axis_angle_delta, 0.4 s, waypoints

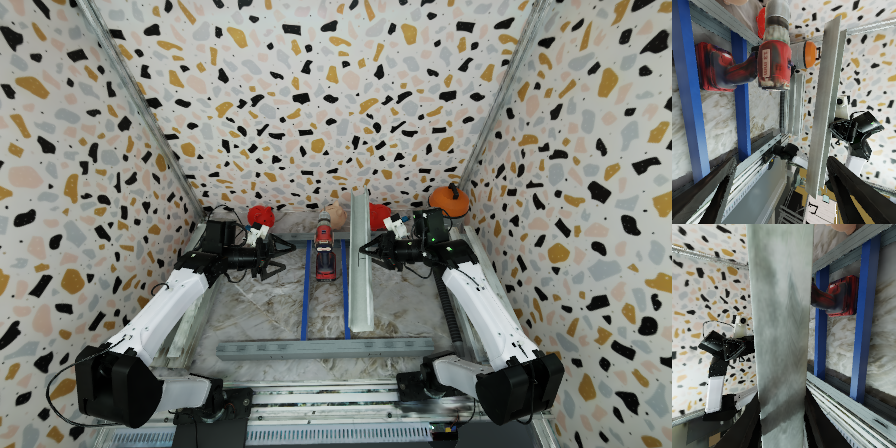R 270 -137 303, 36 81 -47, -5 -48 -87, 36. L 295 85 273, 22 -88 -42, 1 -42 91, 93. Camera -144 -22 891, 67 -5 -74, -9 -100 -1

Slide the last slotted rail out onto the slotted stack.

right position: 0.3 7.8 2.3; rotation: 0.98 -0.16 0.10 22.7; gripper: 0.0
left position: 1.3 -4.0 5.4; rotation: -0.99 -0.13 -0.06 23.1; gripper: 9.4
